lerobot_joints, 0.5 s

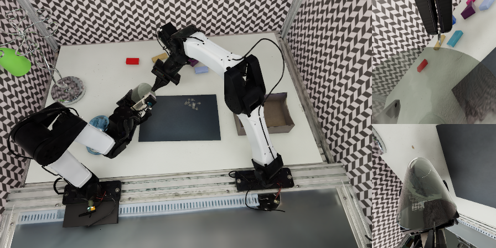R joints 35 126 118 -66 -43 57, 329 62 158, -25 65 -71, -38 -74 -55, 1. L joints -41 94 16 64 -29 42, 326 133 101, 95 -18 -24, -30 -62 -72, 77. Camera -182 -31 836, 46 -1 -89, -7 -100 -2
{"right_j1.pos": 35.0, "right_j2.pos": 126.3, "right_j3.pos": 117.8, "right_j4.pos": -66.1, "right_j5.pos": -43.1, "right_j6.pos": 57.4, "right_grip.pos": 1, "left_j1.pos": -40.8, "left_j2.pos": 93.7, "left_j3.pos": 15.7, "left_j4.pos": 63.9, "left_j5.pos": -28.9, "left_j6.pos": 41.8, "left_grip.pos": 83}

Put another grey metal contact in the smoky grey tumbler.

{"right_j1.pos": 35.9, "right_j2.pos": 126.9, "right_j3.pos": 111.9, "right_j4.pos": -58.3, "right_j5.pos": -44.1, "right_j6.pos": 59.8, "right_grip.pos": 0, "left_j1.pos": -40.8, "left_j2.pos": 93.7, "left_j3.pos": 15.7, "left_j4.pos": 63.9, "left_j5.pos": -28.9, "left_j6.pos": 41.8, "left_grip.pos": 71}
